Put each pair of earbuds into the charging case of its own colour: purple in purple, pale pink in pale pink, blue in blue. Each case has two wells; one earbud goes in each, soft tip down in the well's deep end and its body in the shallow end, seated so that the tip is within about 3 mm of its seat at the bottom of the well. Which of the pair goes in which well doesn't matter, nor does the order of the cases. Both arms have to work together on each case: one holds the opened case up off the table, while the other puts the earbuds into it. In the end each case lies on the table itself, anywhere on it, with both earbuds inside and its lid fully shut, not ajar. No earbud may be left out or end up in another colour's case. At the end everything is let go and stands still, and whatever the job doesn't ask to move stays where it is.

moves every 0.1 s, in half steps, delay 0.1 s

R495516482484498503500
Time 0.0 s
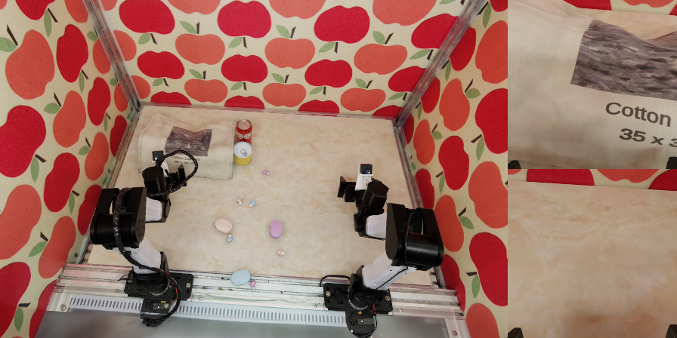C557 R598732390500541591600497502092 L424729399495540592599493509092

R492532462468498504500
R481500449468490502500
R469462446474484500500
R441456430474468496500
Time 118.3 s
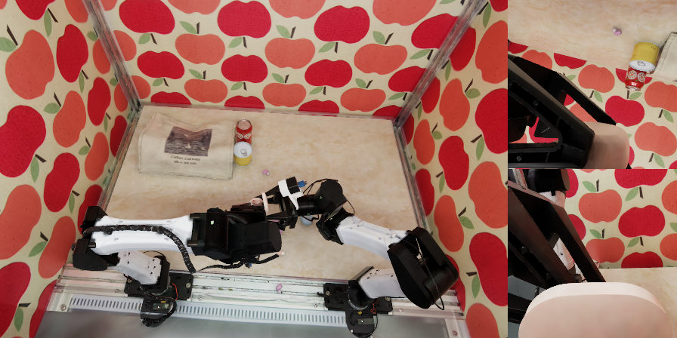C557 R502685337402497480480515597059 L508676335529556577406534510028

R510306588521522517490 L509504455465480454500
R507318544525524518490 L535556444450472437500
R504336508523528519490 L554606430439468430500
R506344464527528520490 L569664423431468428500
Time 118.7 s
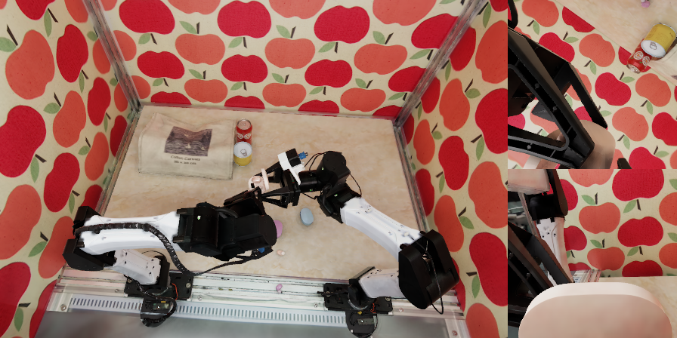C557 R502670343403499478478518596059 L506663338532544584426567493028

R504332432536524526490 L575696423425464427500
R503322422544516533490 L579718423419464423500
R502308412555502541490 L583738419413468423500
R505302420561494546490 L583756415409472426521
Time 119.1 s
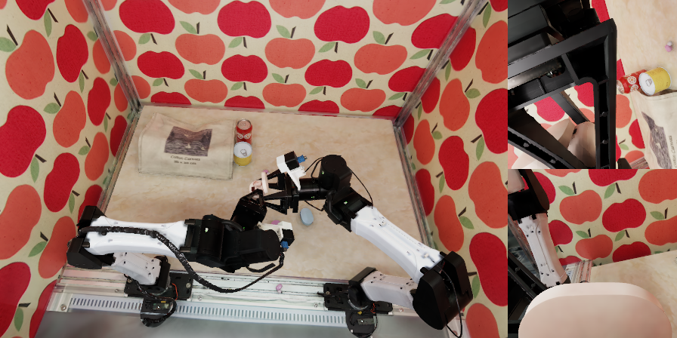C557 R503672341401509492495530595059 L508664337532532589483595473028

R505292424565486552490 L584772408405478430521
R503286424568482556490 L586780406403482428511
R500500500500500500490 L500500500500500500500
R500500500500500500490 L500500500500500500500
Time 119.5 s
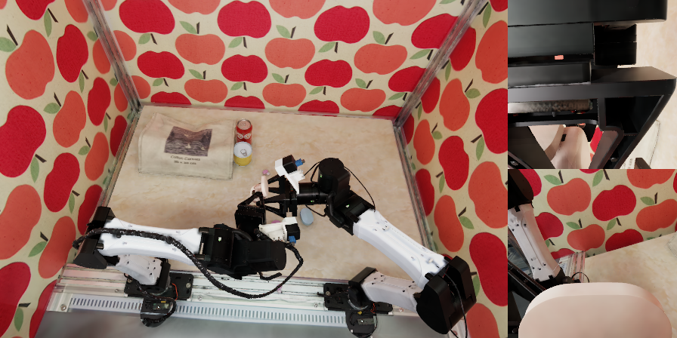C557 R503676341401514495500533594059 L508670337529527592518593467050

R502496502 L496498500502510524500
R498490498504498504490 L505504492495510510500
R498488500504498504490 L505502492494508504500
R498486500504498506490 L505502492492508503500
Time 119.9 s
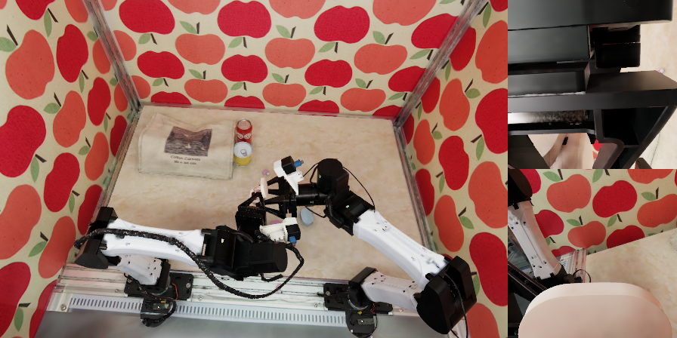C557 R503677340401515495501535594059 L508671337527526593513594470050

R498486500504498506490 L505502492492506503500
R498486500506498504490 L505502492492506501500
R498488498504498504490 L506502494494506500500
R498492500 L506504496496504500500
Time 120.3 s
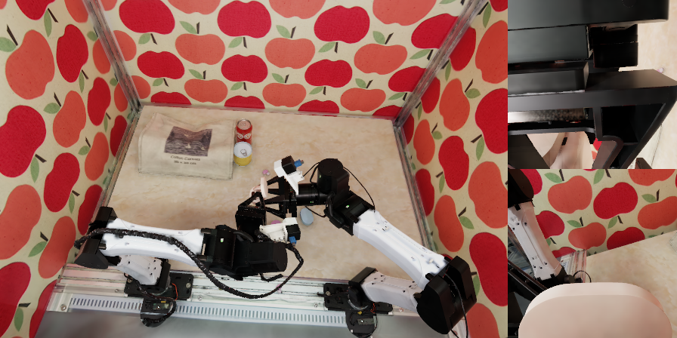C557 R503676340401515495500534594059 L508671337528527592512594469050

R498492500 L504504496
R500492502 L504504498
R500492500 L504504498
R500492500 L504504498
R500496502 L504504498
R502498504 L504504498
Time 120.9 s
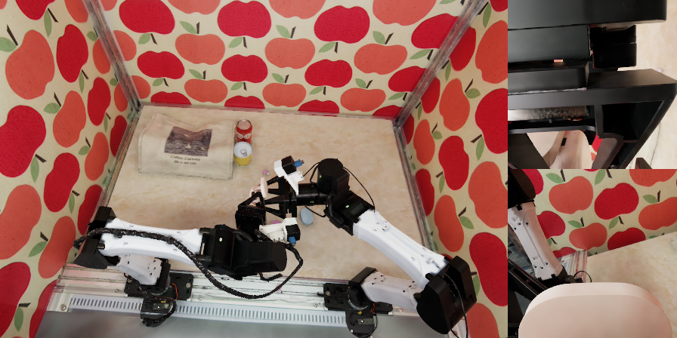C557 R503676340401514494500534594059 L508670337529528592512594468050

R502504506 L502504500
R505508512 L502504500
R510512523 L502504500
R512516535 L502504500
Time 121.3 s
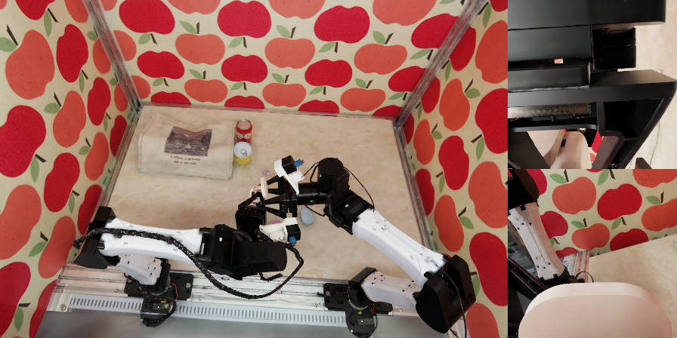C557 R503676340401513492497534594059 L509670337529528591512594467050

R515520551502506500490 L500504500
R518522561502508498490
R521524577502510498490 L496500500
R524522587502508498490 L494498502
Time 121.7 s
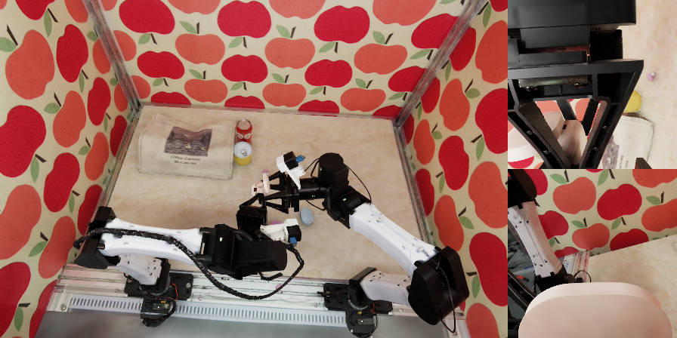C557 R505678345401512491495534594059 L510672337531531590511593464050

R521518581502506498490 L492494503506496502500
R518526561 L490488505508496499500
R512526529496498494490 L490488505508496497500
R507524512494498494490 L492488504508496497500
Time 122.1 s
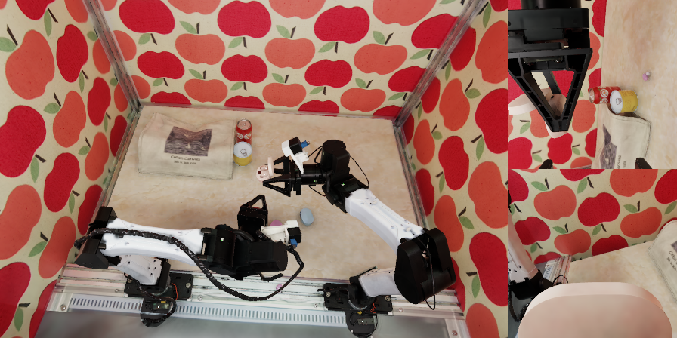C557 R508679359401511496499531595059 L510673336531533589509593463050

R504520502494498494490 L494486504506496496500
R504522502492500495490 L496484504504496494500
R504522502492502493490 L498488502502498494500
R504524504492502493490 L498490502
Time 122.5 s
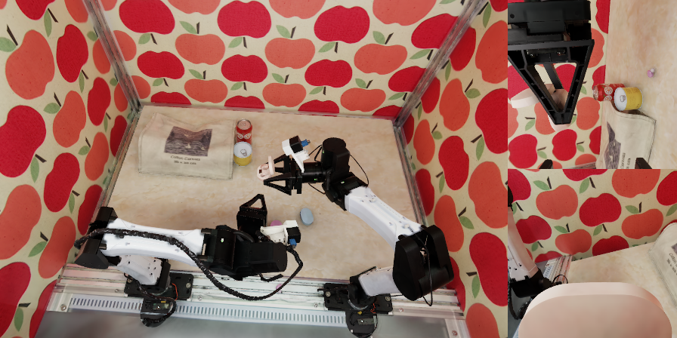C557 R508679359401510494497529596059 L509673337529530591508594466050

R504524504490502493490 L500492500
R502522504490502495490 L500492500
R502516502492502495490 L498494500
R500510500494502496490 L500496500
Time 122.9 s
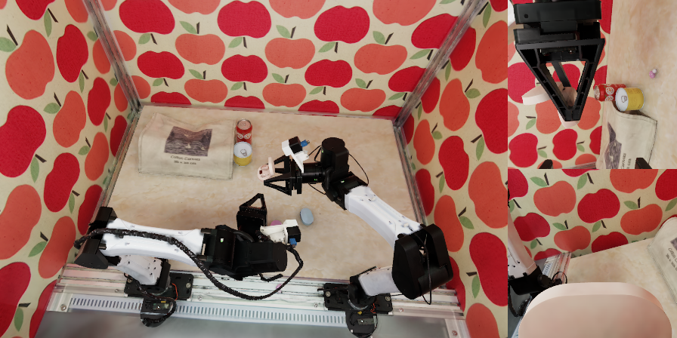C557 R508681359401512494498531595059 L509672337530530591510594466050

R500504500
hold
hold
hold
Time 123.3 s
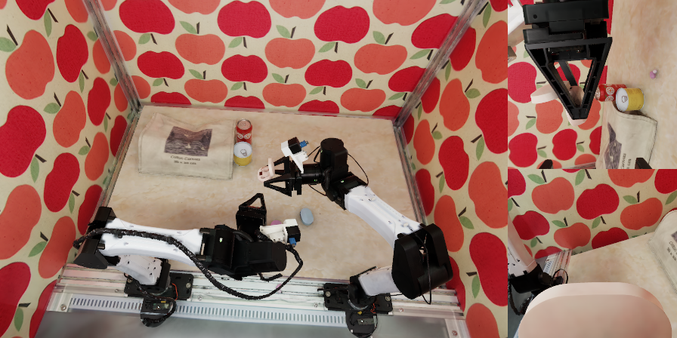C557 R508682359401514494499534594059 L509672337530530591510594466050

hold
R500496500
R500496498
R500496498
R500496498
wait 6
R498472500515498513490 L510516493488494473500
R496446500530496524490 L519530489476490445500
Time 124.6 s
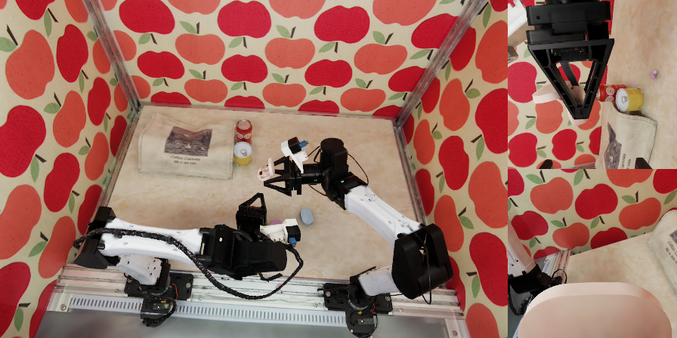C557 R508682360401513495500533594059 L509671337530529591512593466050

R498446494536492532490 L531568476463484426500
R501460484536488534490 L540608465457484419500
R503486478532484532490 L545646457449480419500
R501500480528484530490 L547664455445478417500
